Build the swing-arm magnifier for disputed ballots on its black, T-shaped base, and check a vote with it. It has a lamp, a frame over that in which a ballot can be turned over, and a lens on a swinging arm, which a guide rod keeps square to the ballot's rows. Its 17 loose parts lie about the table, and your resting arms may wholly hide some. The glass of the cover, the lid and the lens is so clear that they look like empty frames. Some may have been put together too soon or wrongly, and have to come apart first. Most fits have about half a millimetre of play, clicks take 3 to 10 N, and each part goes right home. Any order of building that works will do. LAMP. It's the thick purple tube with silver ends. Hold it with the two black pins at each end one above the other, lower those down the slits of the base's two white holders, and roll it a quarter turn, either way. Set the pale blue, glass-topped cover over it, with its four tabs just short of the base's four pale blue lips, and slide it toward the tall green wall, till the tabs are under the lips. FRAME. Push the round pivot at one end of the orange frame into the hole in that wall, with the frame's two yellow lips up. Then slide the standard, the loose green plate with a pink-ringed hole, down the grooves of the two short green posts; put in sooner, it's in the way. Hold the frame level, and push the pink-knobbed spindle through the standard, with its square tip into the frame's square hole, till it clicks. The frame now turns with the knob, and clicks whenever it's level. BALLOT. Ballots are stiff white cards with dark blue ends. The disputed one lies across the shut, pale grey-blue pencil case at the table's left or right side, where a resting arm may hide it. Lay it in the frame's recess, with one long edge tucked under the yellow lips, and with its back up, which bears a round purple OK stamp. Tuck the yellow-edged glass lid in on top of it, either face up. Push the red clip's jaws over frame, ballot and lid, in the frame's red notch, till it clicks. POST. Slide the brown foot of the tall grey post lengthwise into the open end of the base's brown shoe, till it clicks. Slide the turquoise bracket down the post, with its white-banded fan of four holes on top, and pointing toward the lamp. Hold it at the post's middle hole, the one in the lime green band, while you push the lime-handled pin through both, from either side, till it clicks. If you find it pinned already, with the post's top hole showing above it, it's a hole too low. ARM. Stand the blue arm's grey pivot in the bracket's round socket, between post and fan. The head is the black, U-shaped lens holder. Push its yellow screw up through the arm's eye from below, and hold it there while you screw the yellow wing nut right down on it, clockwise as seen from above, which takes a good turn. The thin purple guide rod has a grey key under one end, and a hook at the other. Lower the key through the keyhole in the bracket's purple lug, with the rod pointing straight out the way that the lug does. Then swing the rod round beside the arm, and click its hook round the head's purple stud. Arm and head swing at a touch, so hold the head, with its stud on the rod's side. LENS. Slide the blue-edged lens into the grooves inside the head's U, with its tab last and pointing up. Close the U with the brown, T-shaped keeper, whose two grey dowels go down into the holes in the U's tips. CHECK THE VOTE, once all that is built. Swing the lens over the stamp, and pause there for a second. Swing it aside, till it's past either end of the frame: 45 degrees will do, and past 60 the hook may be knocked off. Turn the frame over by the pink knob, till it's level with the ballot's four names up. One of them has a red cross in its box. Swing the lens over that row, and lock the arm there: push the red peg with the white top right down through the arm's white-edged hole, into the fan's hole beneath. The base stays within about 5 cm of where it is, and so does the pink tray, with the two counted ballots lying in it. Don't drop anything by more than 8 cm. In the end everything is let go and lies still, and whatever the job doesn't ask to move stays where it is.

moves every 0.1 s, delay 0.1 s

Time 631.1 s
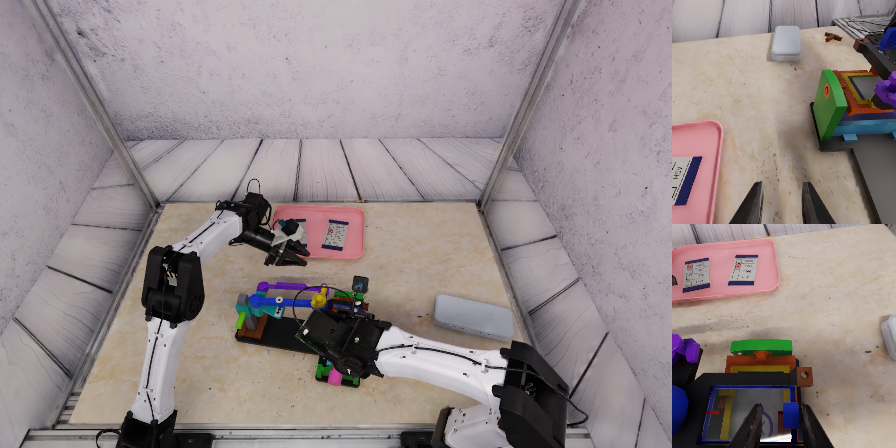C548 R513683345512562577598503482025 L481690388588543481479501402024

R505490492501502498500
R504492493501502497500
R505493495501501497500
R505495497501501497500
R507496499501501496500
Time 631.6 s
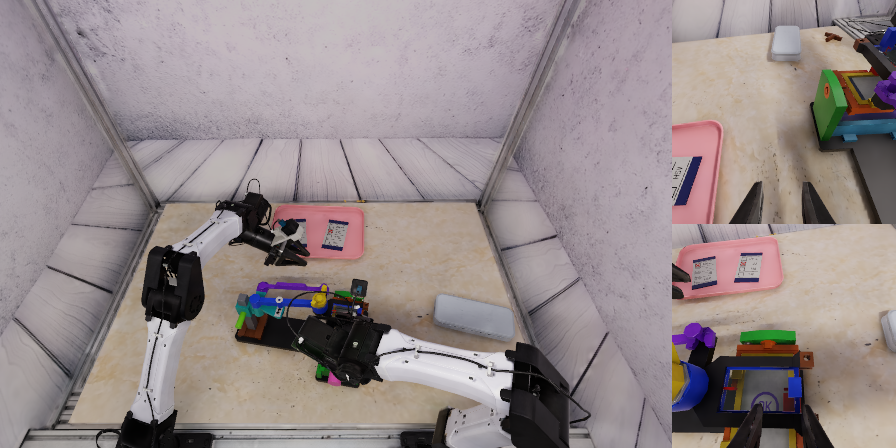C548 R512680342511563577598504482025 L481690388588543481479501402024

R506496500502501496500
R505496500502501497500
R505496500502501497500
R505496501502501497500
R505496501502501497500
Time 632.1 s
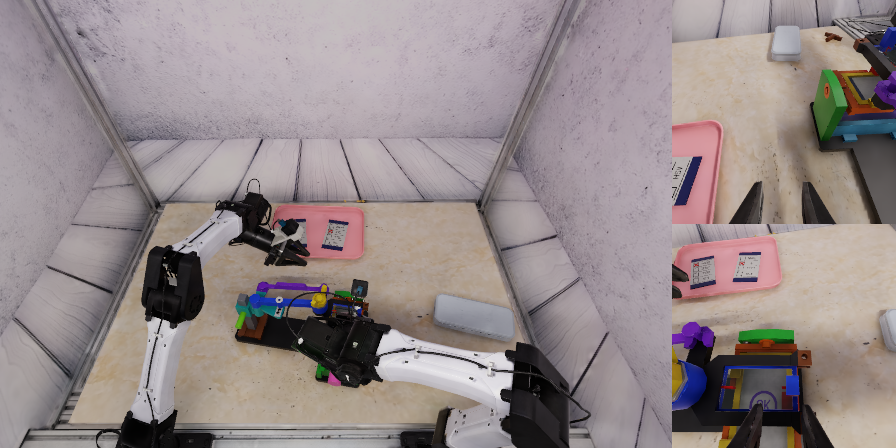C548 R512680341512563577598504482025 L481690388588543481479501402024

R504497501
R502498500
R501499500
hold
hold
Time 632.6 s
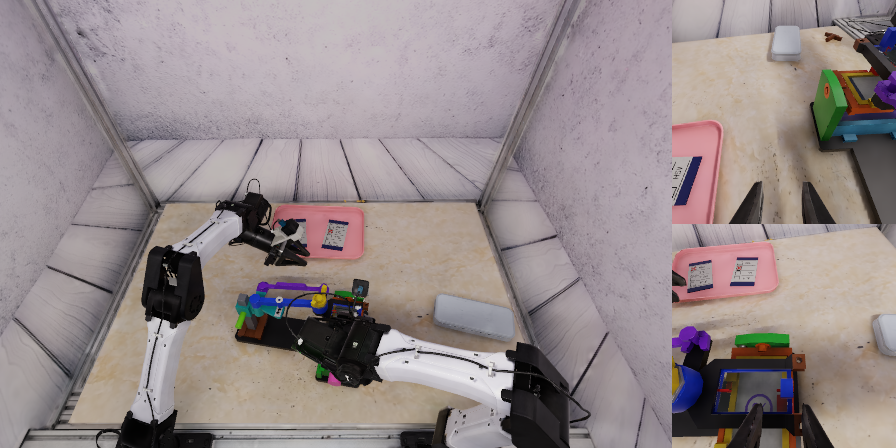C548 R513679341514562578598502481025 L481690388588543481479501402024

hold
R507497492497500495500
R514492484494501490500
R524488484488500484514
R533489488484499480514
R541491490480499476508
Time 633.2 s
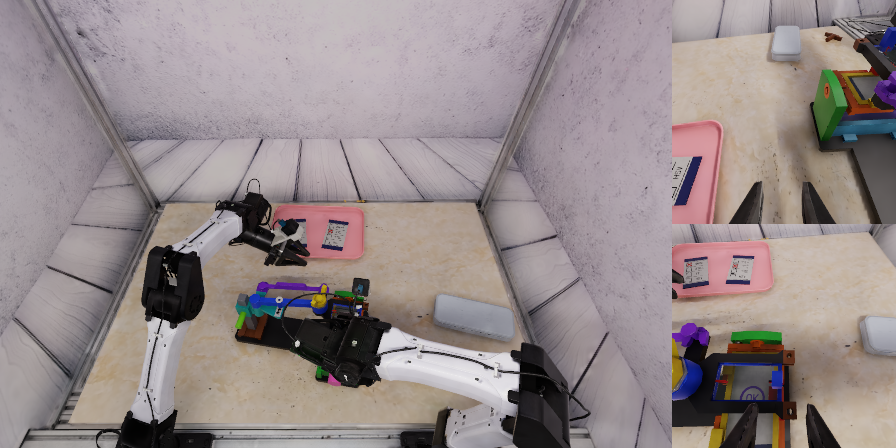C548 R515674339517563575598495482034 L481690388588543481479501402024

R544492489476498474500
R546490488474497475500
R548490488472495476500
R551494488470494478500
R552496487469493481500
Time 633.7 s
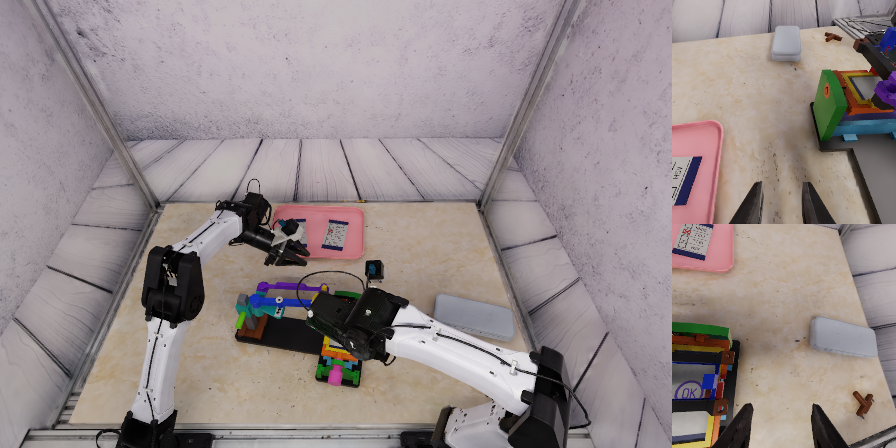C548 R530667338534571561594468485038 L481690388588543481479501402024

R537499487476493487500
R536500486477491490500
R537501486476490492500
R534502489478492494500
R535504487477491495500
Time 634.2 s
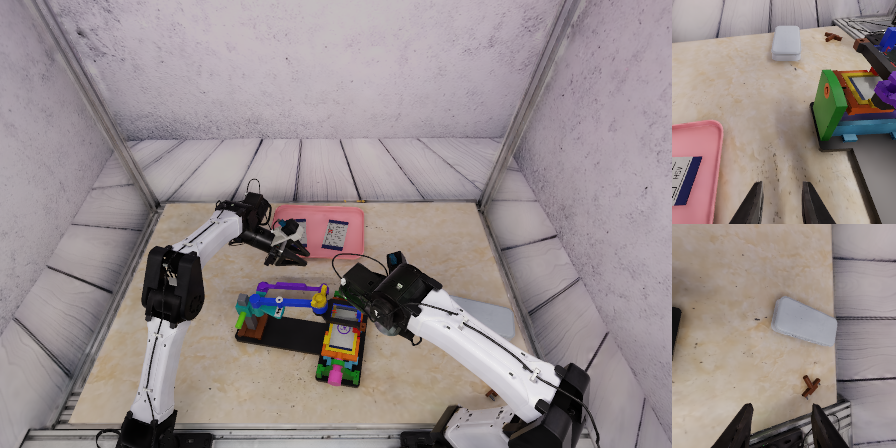C548 R547664337544578544587451498038 L481690388588543481479501402024

R534507485476488496500
R532509485478489497500
R533514486477487499500
R533520487475486501500
R533529491473486503500
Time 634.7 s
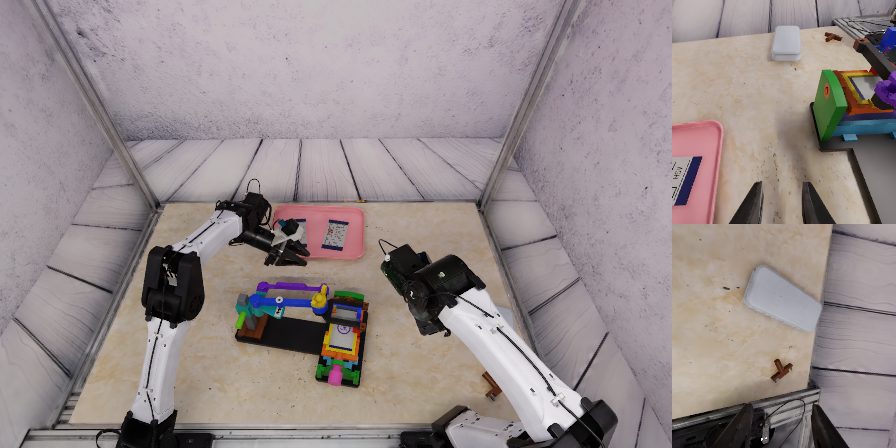C548 R562664334547583530584447514038 L481690388588543481479501402024

R528535495473485506500
R513530499479485507500
R510533502481485509500
R511538503482486510500
R511538502484489510500
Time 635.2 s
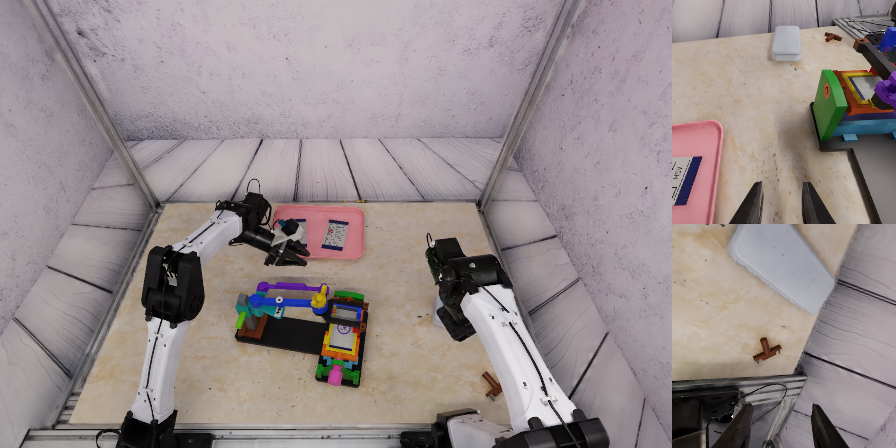C548 R575673332544589510583455534038 L481690388588543481479501402024

R511541502485490512500
R510542503486490513500
R511545502486491514500
R511547498487492515500
R510547495489492516500
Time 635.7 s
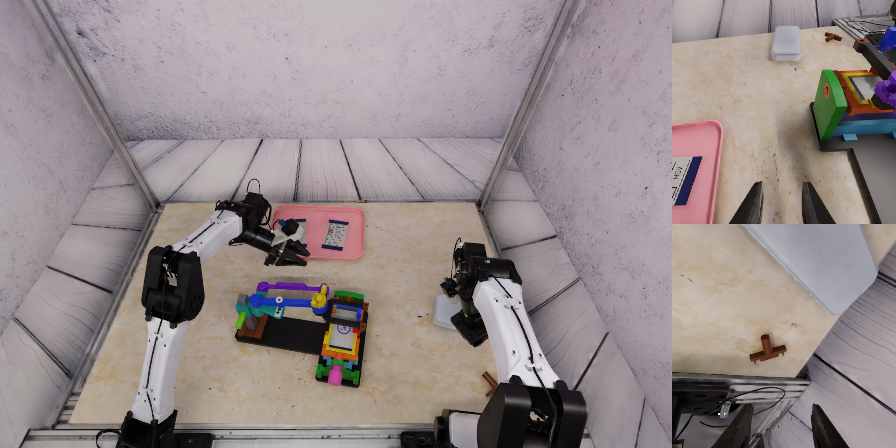C548 R584686331537593494584470546038 L481690388588543481479501402024

R510547492489493517500
R504536495492494514500
R501533494494494514500
R499530492496495513500
R499531489495496514500
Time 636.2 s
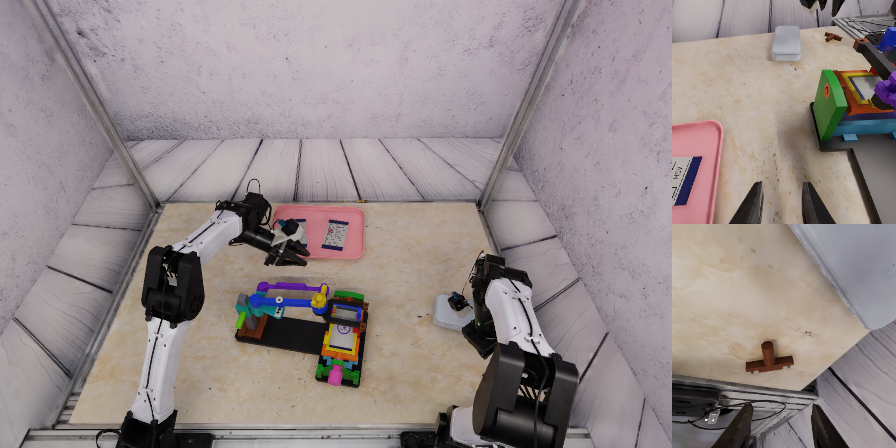C548 R590698329527595484584485551038 L481690388588543481479501402024

R498529489495497513500
R497525492496496512500
R495521493497497511500
R494517494498498510500
R493516494499498509500
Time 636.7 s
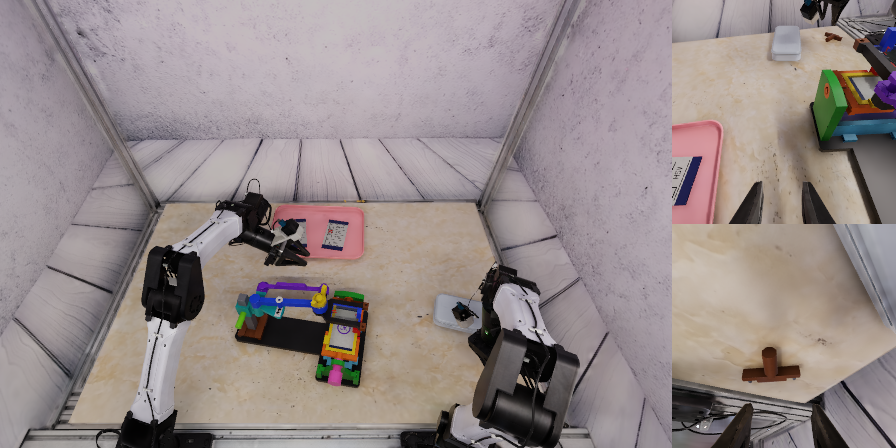C548 R593705326521596479584493553038 L481690388588543481479501402024

R493517493499499508500
R493518492498499507500
R493518492498500507500
R493516492498500506500
R493513493499500506500
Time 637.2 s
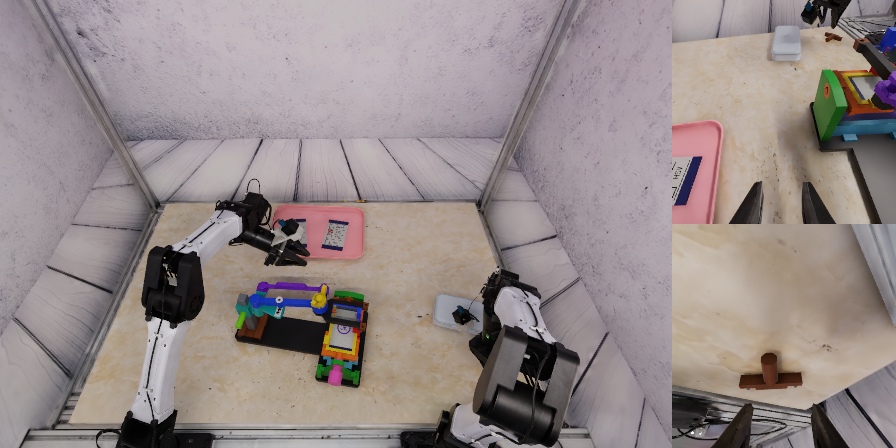C548 R594708325520596479584494554038 L481690388588543481479501402024

R492511494499500506500
R492510495499500506500
R492509495499500507500
R491509494499500507500
R492508494498500506500
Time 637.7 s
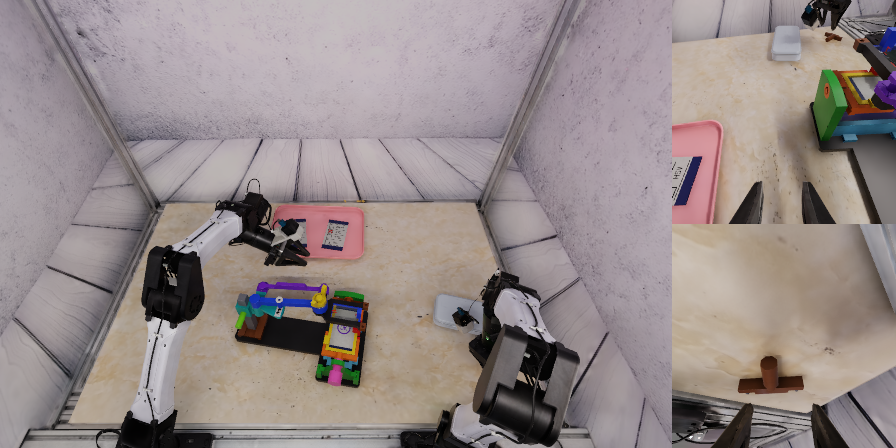C548 R594709324519596479584495554038 L481690388588543481479501402024

R494505497499500504500
R496503499
R498501500
hold
hold
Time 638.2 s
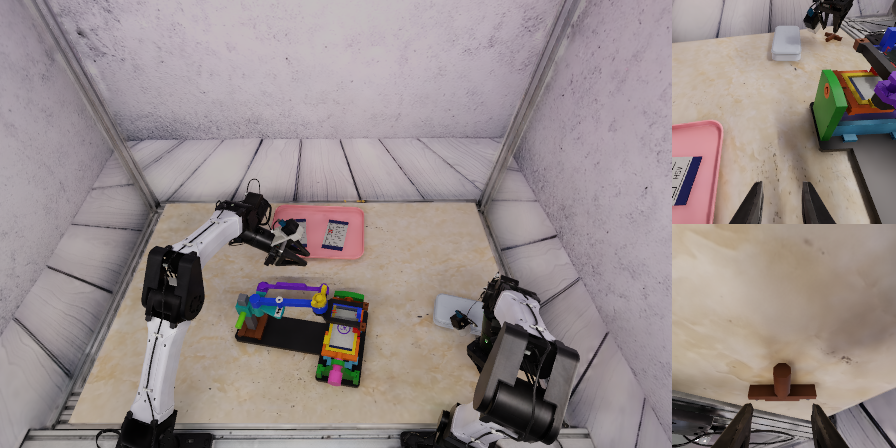C548 R592711323515596478584499554038 L481690388588543481479501402024

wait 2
R502505500501499500500
R504511501
R504514499
R504514499
R503511500
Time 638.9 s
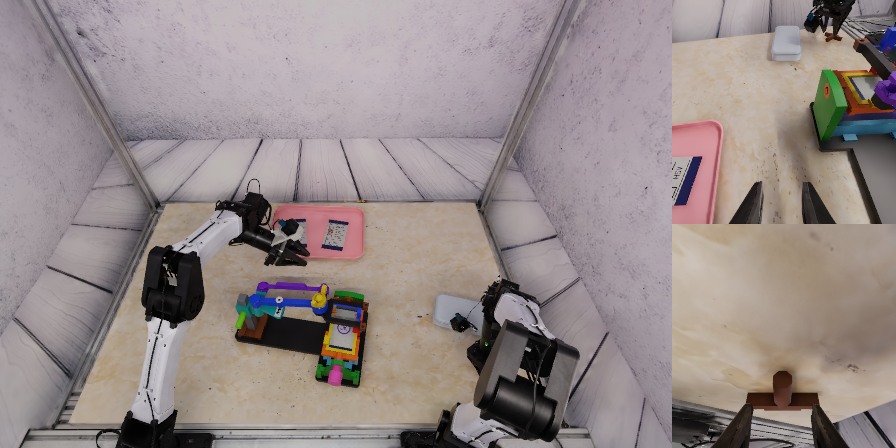C548 R592714322514596478584500554038 L481690388588543481479501402024

R503509500
R503509499500499500500
R502507499
R502508499
R501508499
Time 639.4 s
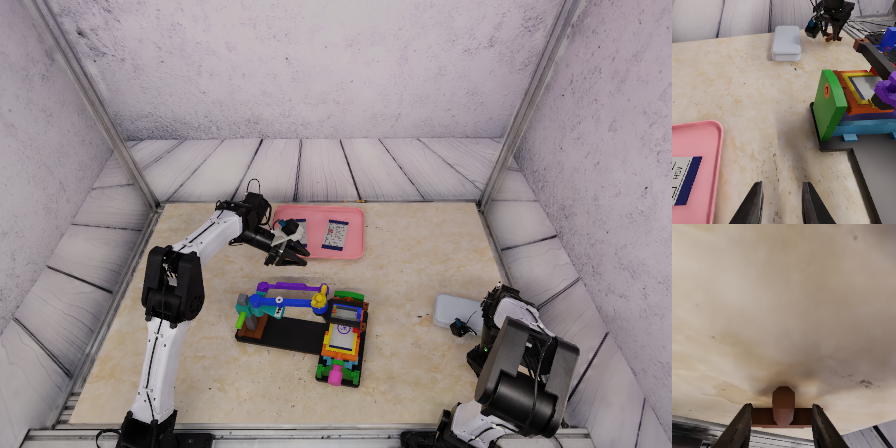C548 R593718321514596478584500554038 L481690388588543481479501402024

R501507499
R502504500
R502501501
hold
hold
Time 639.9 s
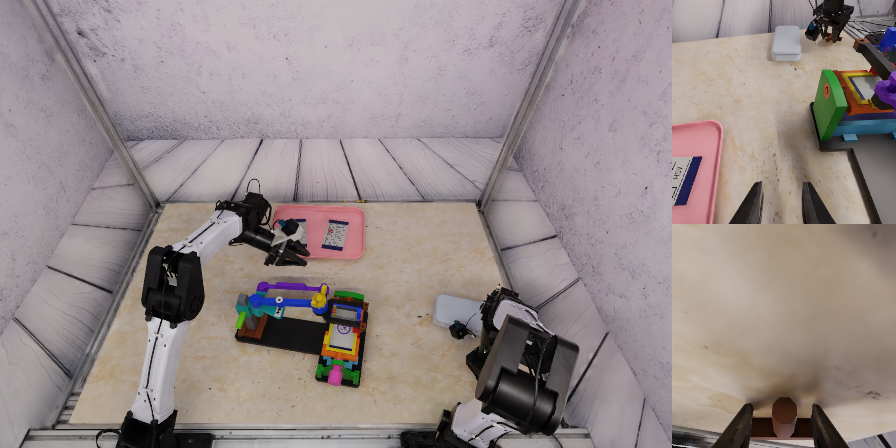C548 R593720321514596478584500555038 L481690388588543481479501402024

hold
R501500500500500500462
R501500500500500500462
R501500500500500500483
R500500500500500500487
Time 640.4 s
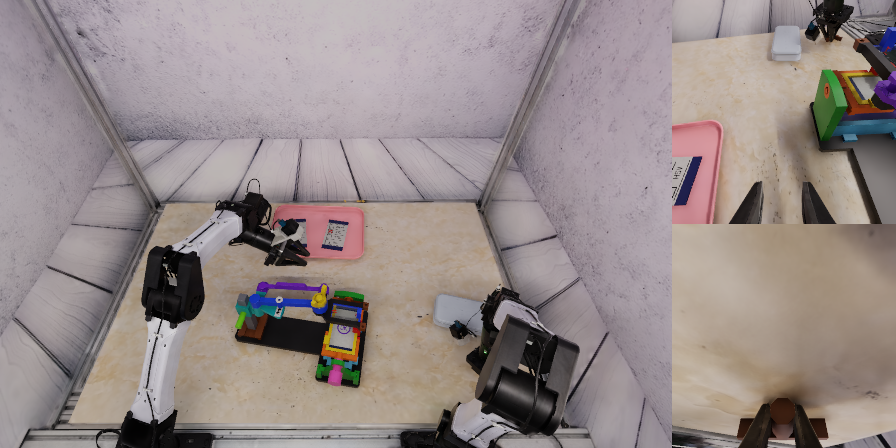C548 R593720321514597478584500555014 L481690388588543481479501402024

R500500500500500500487
R500500500500500500487
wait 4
R500491499
R499483498
R499477498
R500473500
R494469502502499503490
R486468503503497507490
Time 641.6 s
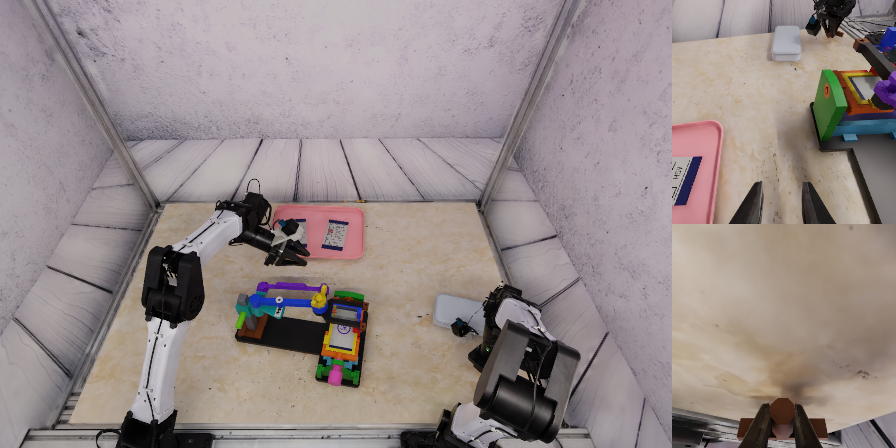C548 R593715321514597478584500555014 L481690388588543481479501402024

R473470509507495513490
R463474516512493518490
R468482513510494515490
R466483513511494517490
R464480514513493519490
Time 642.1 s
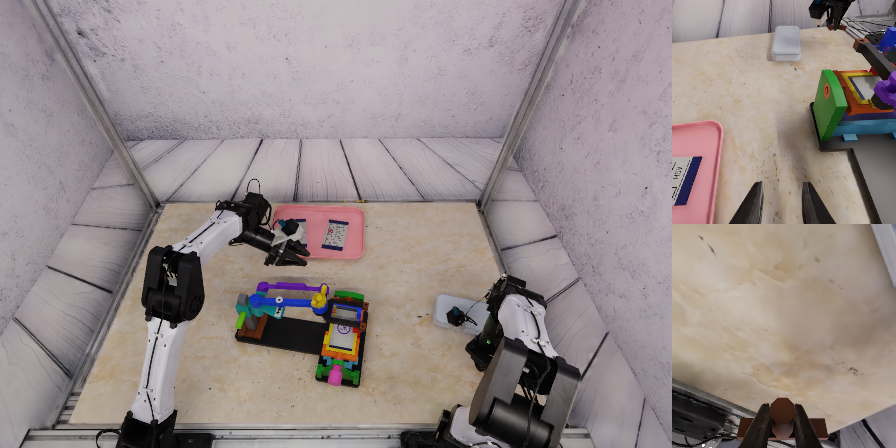C548 R586708324502599488581506559015 L481690388588543481479501402024

R460475517516492521490
R457471518518491521490
R455470518519490521490
R455469517519490522490
R455468518519490522490
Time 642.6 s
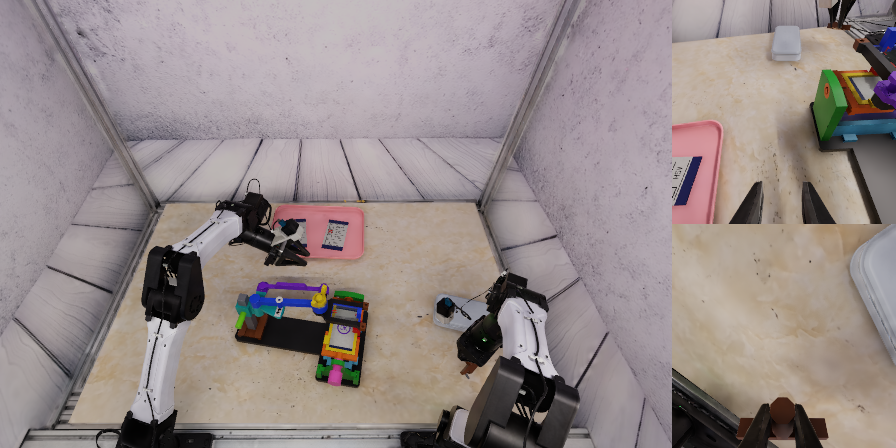C548 R574702329480598504573512567015 L481690388588543481479501402024

R456467519519490522490
R456466522520490521490
R457464524522490521490
R457463523522490521490
R458462523522490521490
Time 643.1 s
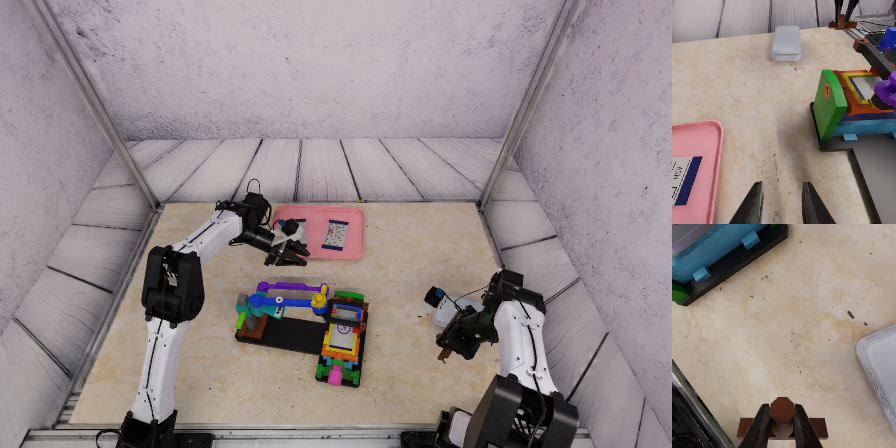C548 R560694335457588519562514577015 L481690388588543481479501402024

R458461523522489521490
R458460523522489522490
R459461522521489523490
R459461521520489523490
R459462518518488524490
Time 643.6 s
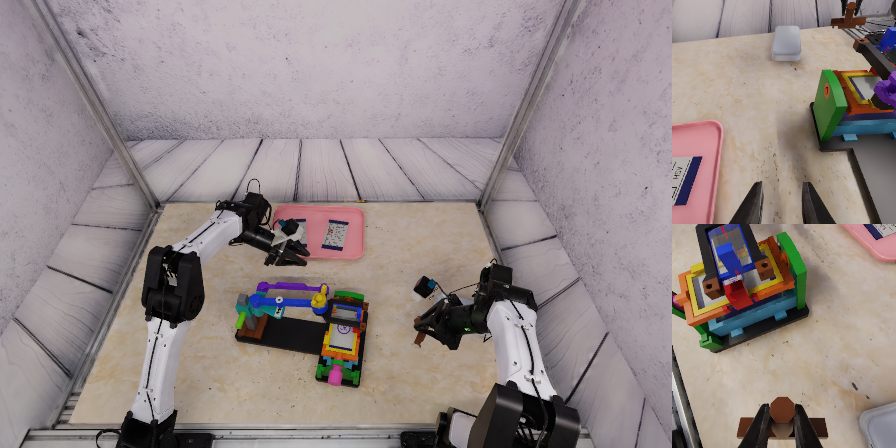C548 R546685340435571527549512586015 L481690388588543481479501402024

R459463515517488524490
R461463512515488525490
R462462509515487525490
R463464505513487525490
R464465502512486524490
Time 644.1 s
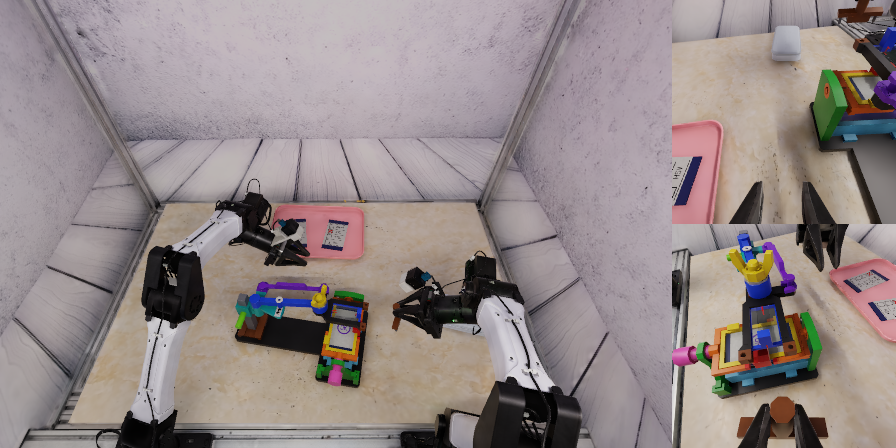C548 R533676345417549526533507594015 L481690388588543481479501402024

R466469499511487521490
R470475498509489518490
R475480497507491515490
R481486499505495511490
R486490500504497508490
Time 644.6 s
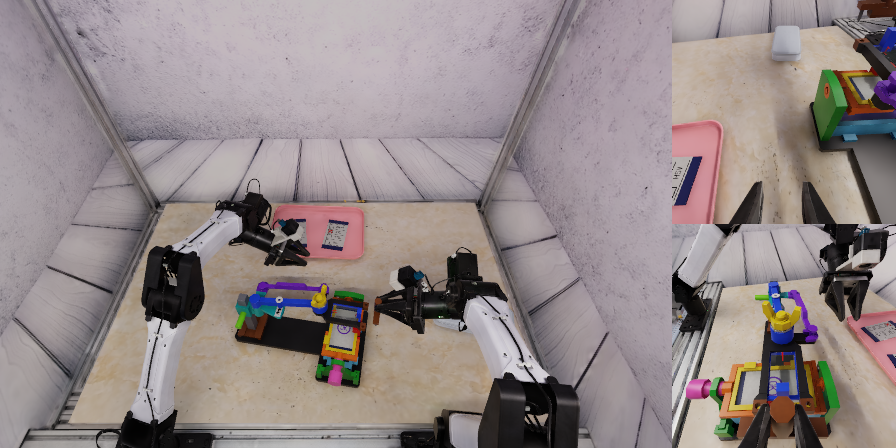C548 R523671344406531518520504598015 L481690388588543481479501402024

R489493500504498506490
R490493501503498505490
R491493501503498504490
R490494500503498504490
R492494499503498503490
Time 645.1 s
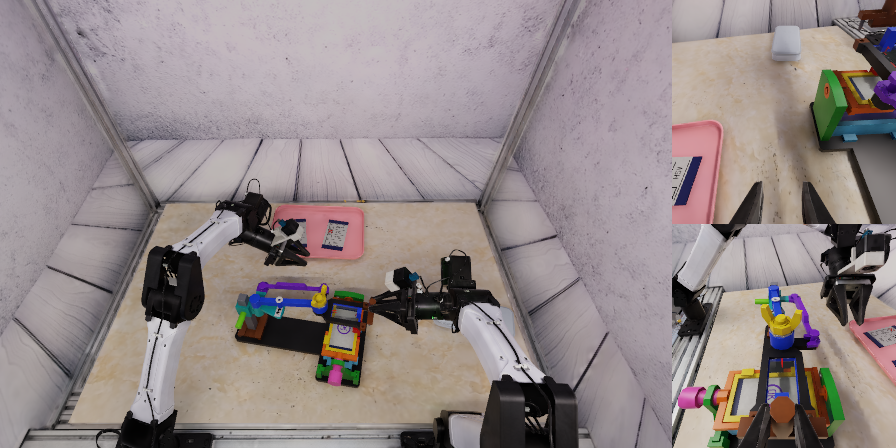C548 R520673345406528518520504598015 L481690388588543481479501402024

R493493498503498503490
R495490499503499503490
R495490498503499503490
R495490497503498503490
R495490497503498502490
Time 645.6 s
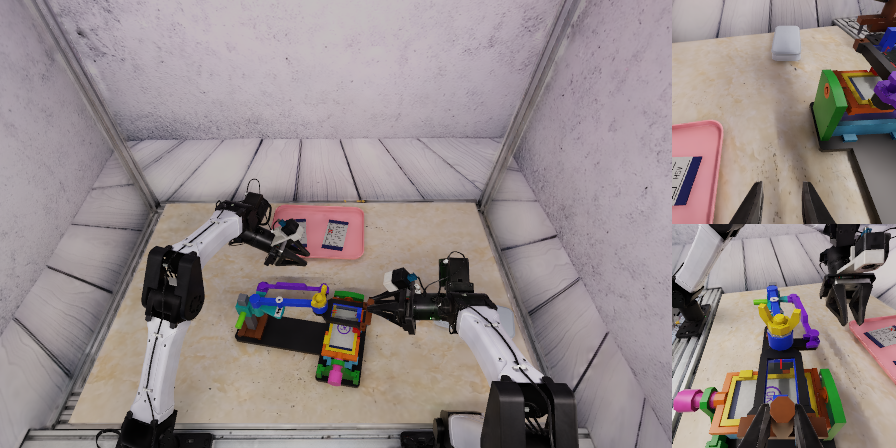C548 R519674345405527518520504598015 L481690388588543481479501402024

R496491498503498502490
R497493499502498502490
R499495499
R499497500
R500498500
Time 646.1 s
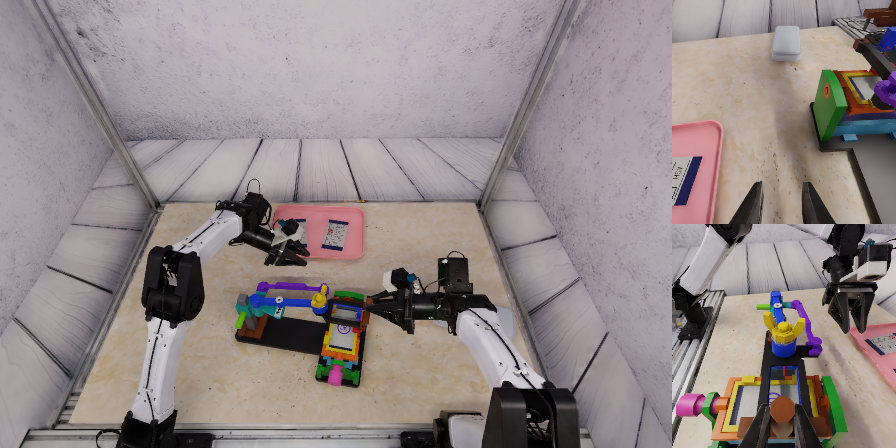C548 R518672345405525517518502598015 L481690388588543481479501402024

hold
hold
hold
R499502502499500499507
R499506503
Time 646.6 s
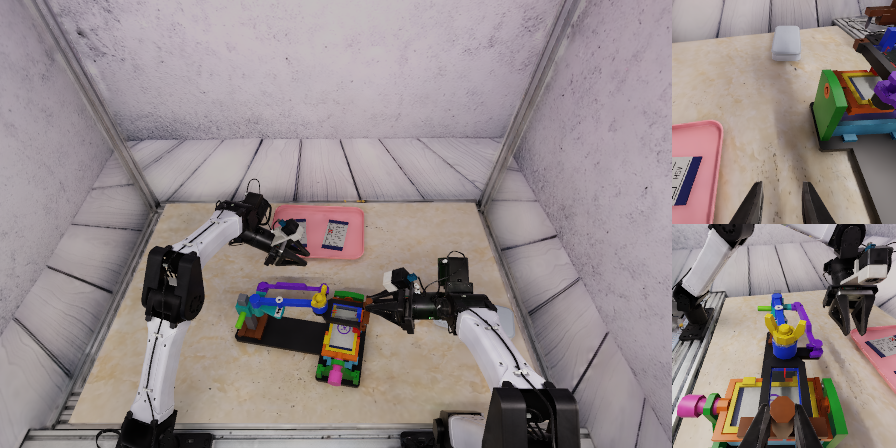C548 R518671345405524517518502598015 L481690388588543481479501402024

R499507502
R499508503
R498508503
R498508502
R498509501499501498500
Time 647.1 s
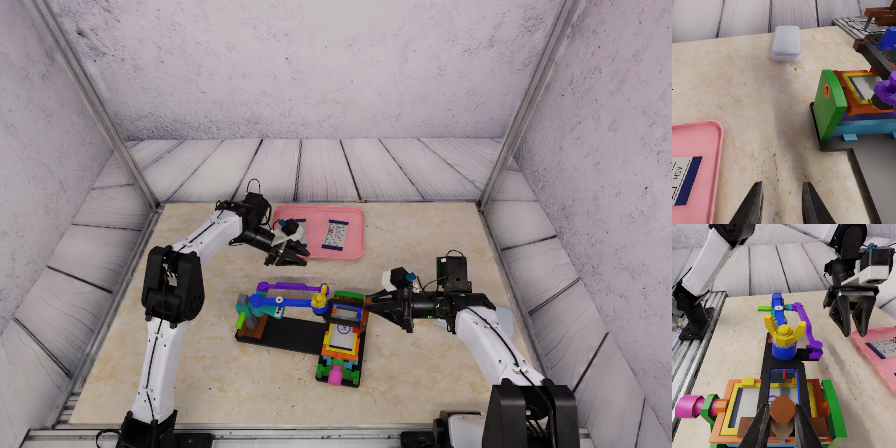C548 R517671345404524516517501599015 L481690388588543481479501402024

R499510500
R500510500
R500510500498501498500
R501510500498502498500
R501510500497502498500
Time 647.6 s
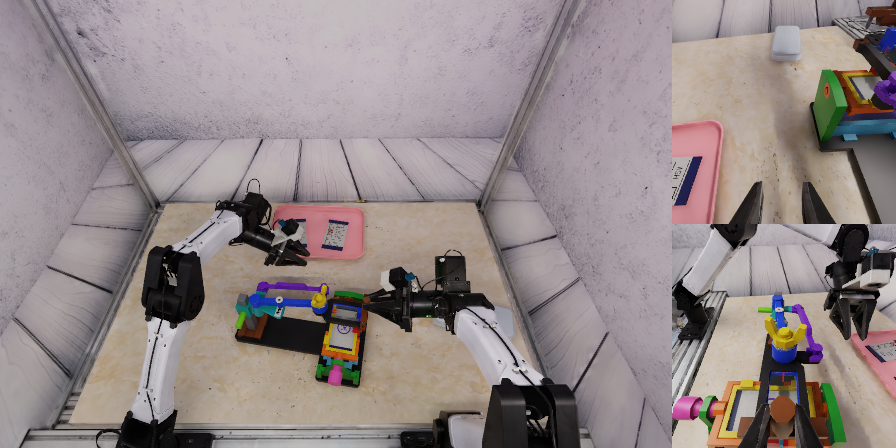C548 R517671345404524516516500599015 L481690388588543481479501402024

R501510501498502498500
R501506501
R500503501
hold
hold
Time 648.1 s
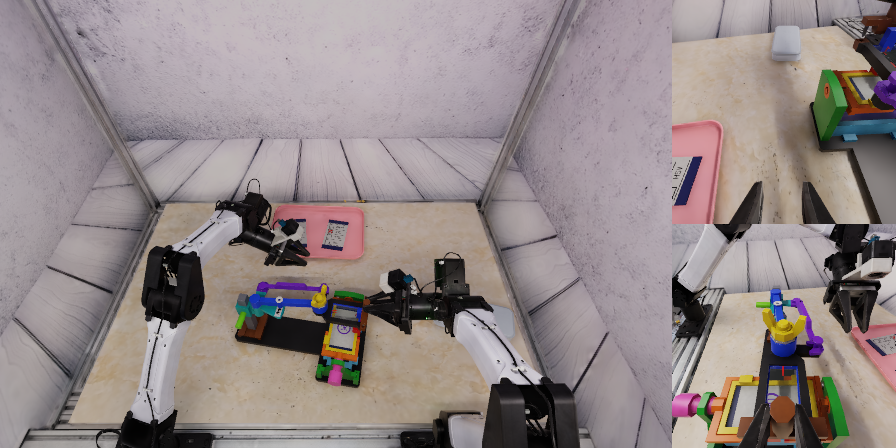C548 R517673345405526517518501598015 L481690388588543481479501402024

hold
hold
R500501500
R500502500
R500504500
R500505500
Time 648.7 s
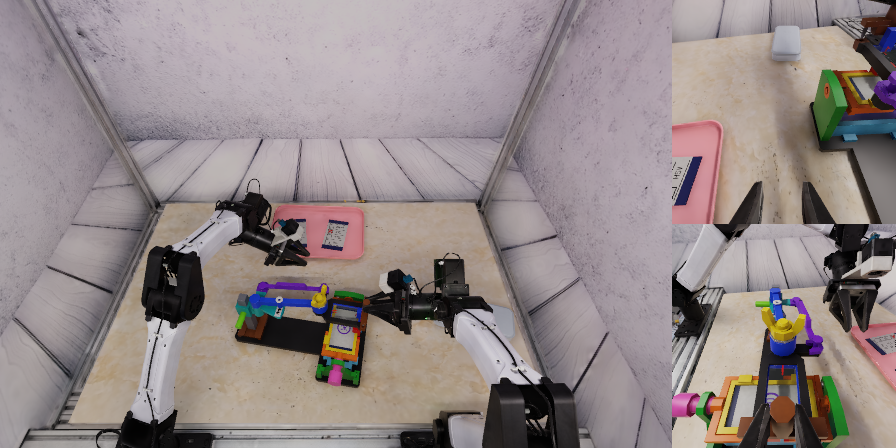C548 R517674345405526517518501598015 L481690388588543481479501402024

R500506500
R500506501
R500505501
R500503501
hold
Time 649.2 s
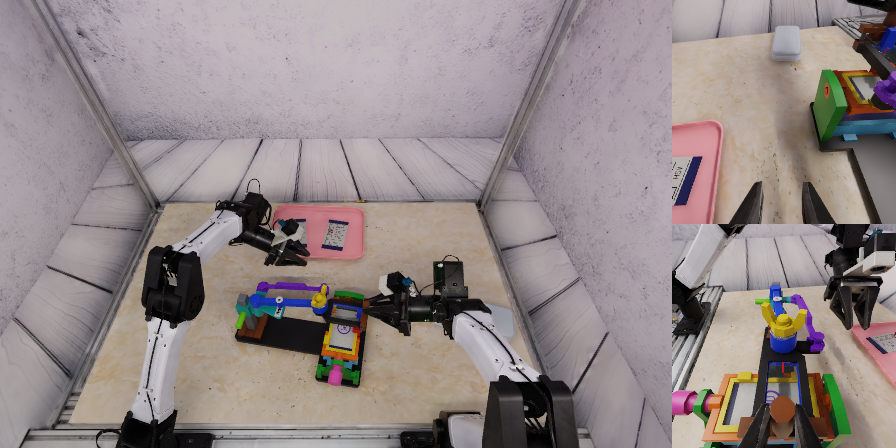C548 R517675345405526517518501598015 L481690388588543481479501402024

hold
hold
R500502500
R500502500500500500500
R500503500
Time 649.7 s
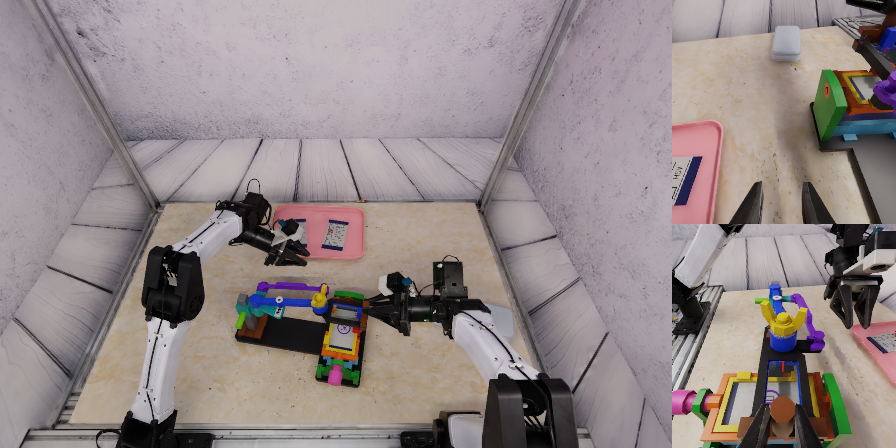C548 R517676345405526517518501598015 L481690388588543481479501402024

R500504500501500501500
R501505501
R501505501
R501505501498500500500
R502506500497501499500
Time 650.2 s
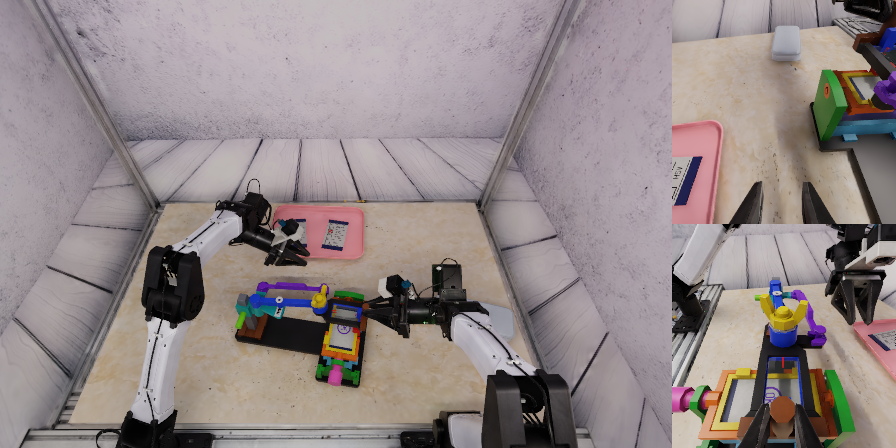C548 R517678345405526517518501598015 L481690388588543481479501402024

R502507500496502498500
R503509500496502497500
R503511500495502497500
R503512499494503496500
R504514499494503496500
R504515500494503495500
R504516500495504495500
R504515500495503495500
R504515500495503495500
R504515499494503495500
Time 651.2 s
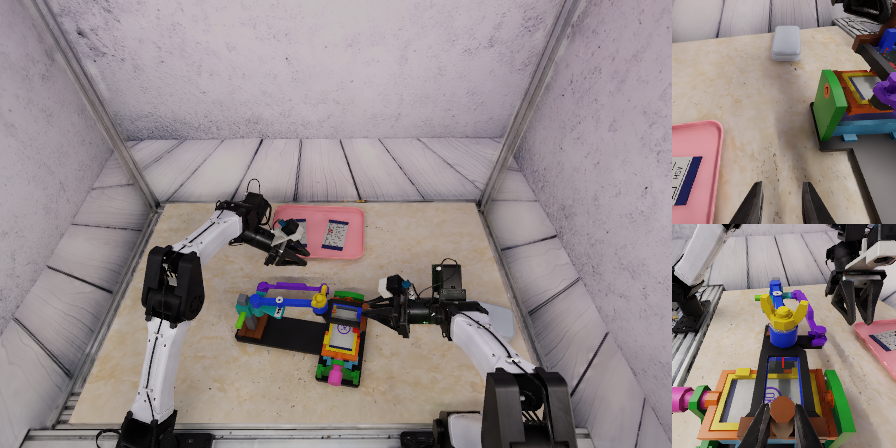C548 R517679345405525517518502598015 L481690388588543481479501402024

R504515500494503495500
R504515500494503495500
R504515500494503495500
R503514499494503496500
R503514499494503495500
R502507500497502498500
R500499500500500500500
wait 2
R501501500499500499516
R501501500499500499516
R501501500499500499511
hold
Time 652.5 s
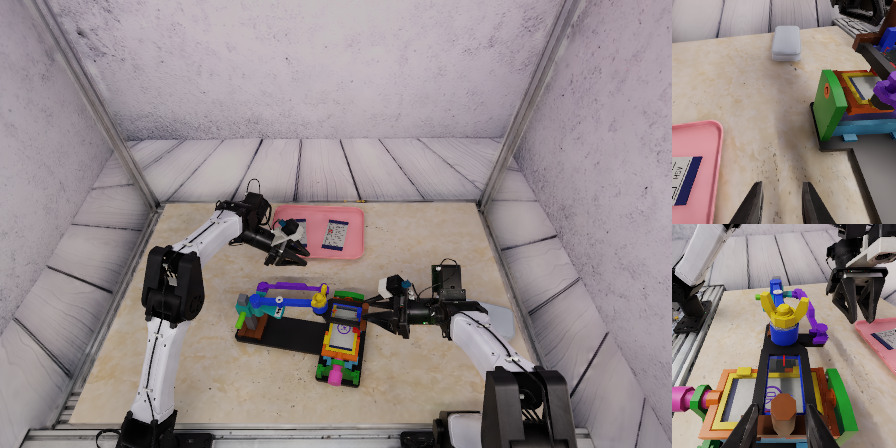C548 R517679345405526516517503598030 L481690388588543481479501402024

R501498501
R501497502
R506494502503501500500
R510492502503501501500
R512492500503500501500
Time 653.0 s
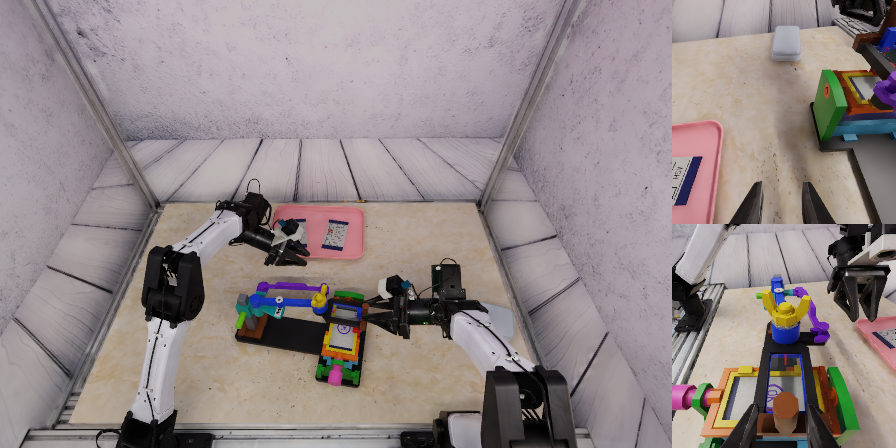C548 R517679345405527516517503598030 L481690388588543481479501402024

R511492498
R509494495
R508496493499498503500
R508497493498499503500
R508497492497499503500
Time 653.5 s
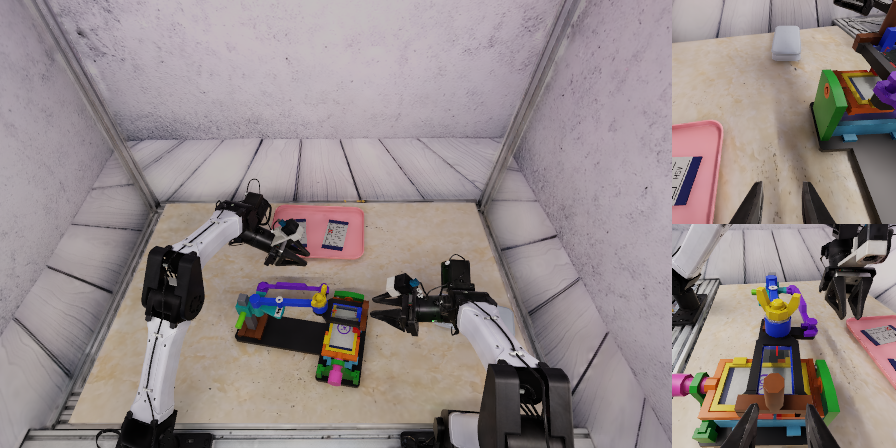C548 R522678346406528518519499598030 L481690388588543481479501402024

R505496493498499503500
R502496494499499503500
R500496495499499504500
R499495497499499504500
R499495497499499504500
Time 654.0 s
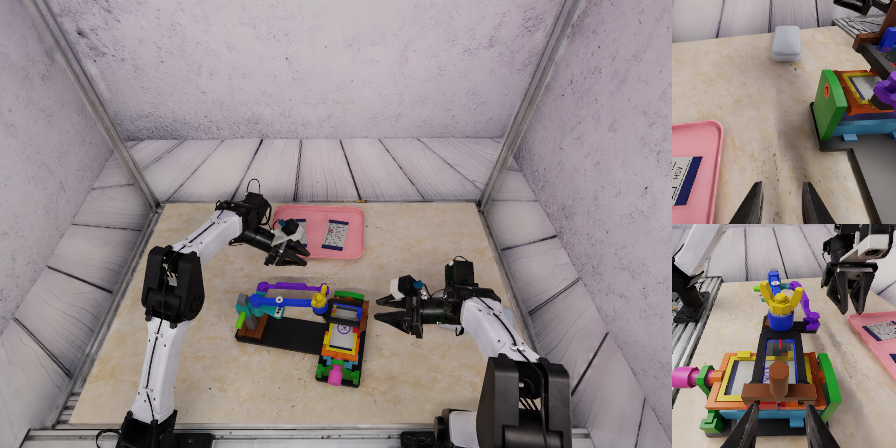C548 R524678345406529517518500598030 L481690388588543481479501402024

R500495498499500504500
R500495499499500503500
R500497499
R500498499
hold
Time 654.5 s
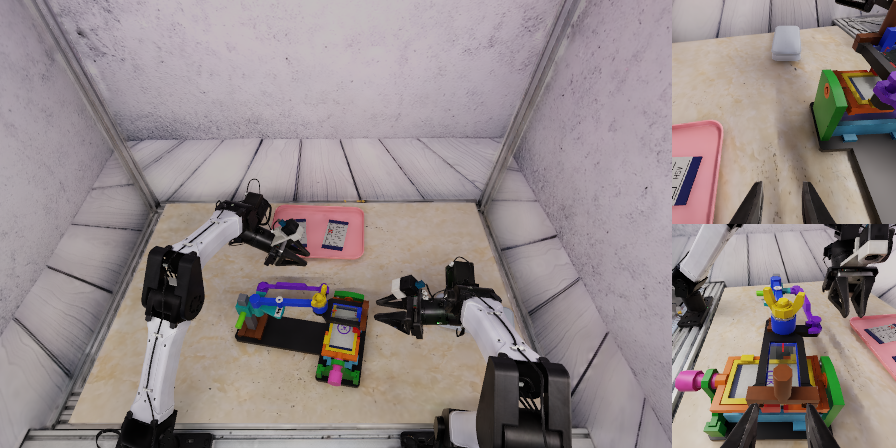C548 R524677344405527517518501598030 L481690388588543481479501402024

hold
hold
hold
R503495494493499498500 L492492499498501500500
R505489488486498495500 L484484497496501501500
R499476487479498492522 L488469495495501503500
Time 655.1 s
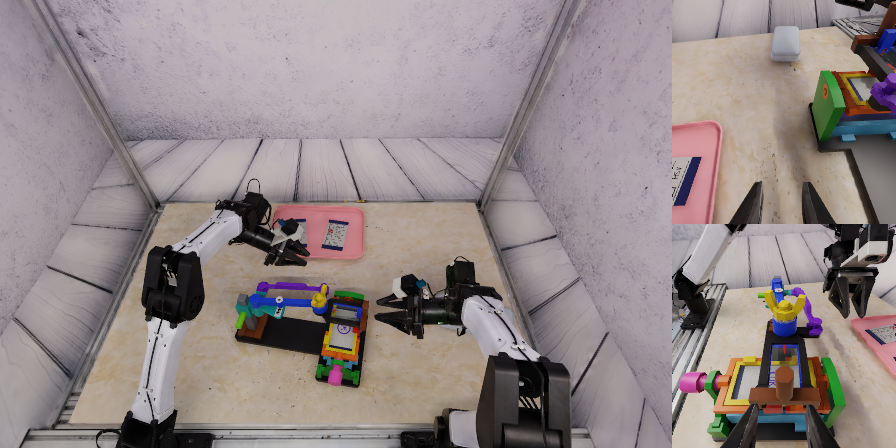C548 R524675344405527516517504598030 L481688387588543480478501402024

R492470484473498489522 L492463491492500505500
R487468479470498486512 L500467478493499514500
R485467474467498484500 L505474465495498522500
R487476471468500481500 L506485457497496527500
R489484470470502479500 L507481454502495527500
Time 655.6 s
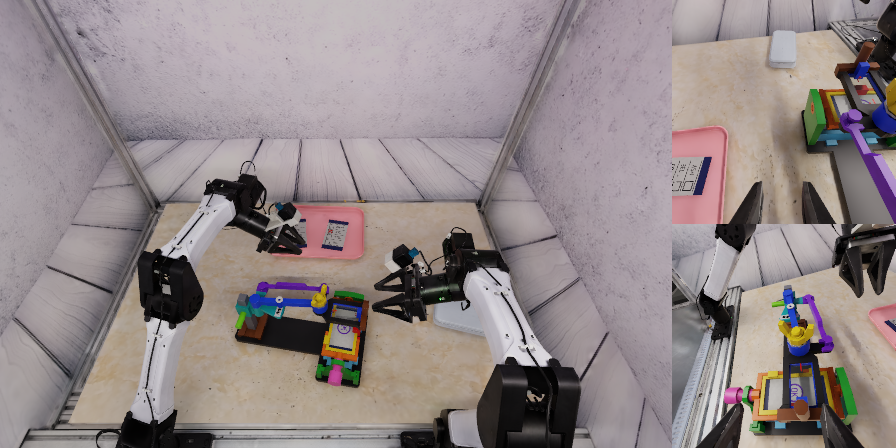C548 R521659342408539505515523596051 L480674384583552480479497402024

R491496470471504477500 L501484456506493526500
R493500472474506476500 L494493462507490526500
R495504474478507475500 L489503465507488524500
R497505476481508475500 L487507467507488522500
R501506482486508479500 L489506479507489517500
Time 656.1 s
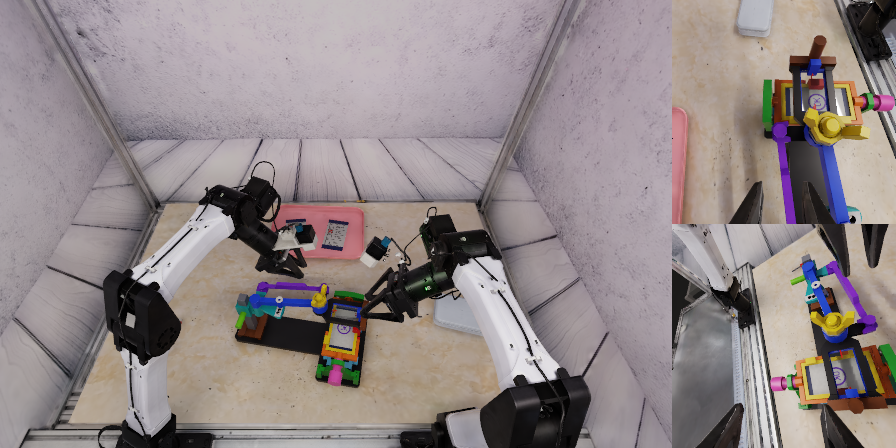C548 R515654333419559492524545586051 L481669362564575485484494402024

R502507485488510479500 L488504481508489514500
R503507485490511478500 L485504479509489514500
R502506487493509482500 L487505481507490512500
R503505488494512480500 L497508492506494506500
R503506490495514478500 L505517504503496502500
